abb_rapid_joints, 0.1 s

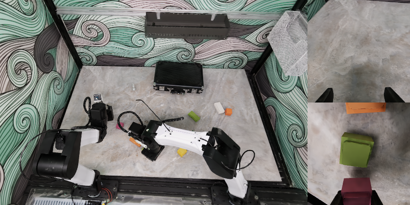R joints 66 121 92 -64 -1 9, 158 51 41, -2 -2 -100, 84 -54 0, 31. L joints -2 88 26 29 -16 -7, 377 336 68, 82 24 -52, 26 -97 -4, 60. Camera -101 34 873, 55 4 -83, 5 -100 -1
T_ROB_R: MoveAbsJ [65.7,120.7,91.8,-63.5,-1.2,8.6], vmax, fine, tool0;
T_ROB_R: g_MoveTo 30.7;
T_ROB_L: MoveAbsJ [-1.6,87.7,25.8,28.7,-15.7,-7.3], vmax, fine, tool0;
T_ROB_L: g_MoveTo 60.5;

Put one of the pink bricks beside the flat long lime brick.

T_ROB_R: MoveAbsJ [54.8,113.1,87.3,-65.6,-0.7,1.0], vmax, fine, tool0;
T_ROB_R: g_MoveTo 25.9;
T_ROB_L: MoveAbsJ [-6.1,84.5,29.6,14.8,-22.8,-14.8], vmax, fine, tool0;
T_ROB_L: g_MoveTo 60.2;
